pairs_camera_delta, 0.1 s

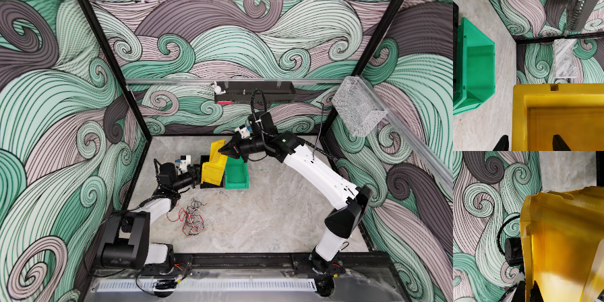R -18 0 684, -86 17 48, 46 67 58, 5. L -81 84 818, 83 -32 45, 17 -63 -76, 39. Camera 880, 0 -64 -76

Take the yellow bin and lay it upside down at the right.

R: position x=+2 y=-3 z=-7 rotation rx=+1.0 ry=-0.3 rz=+0.4 grip=-5 | L: position x=+0 y=+0 z=-3 rotation rx=+0.4 ry=+0.4 rz=+0.6 grip=+1
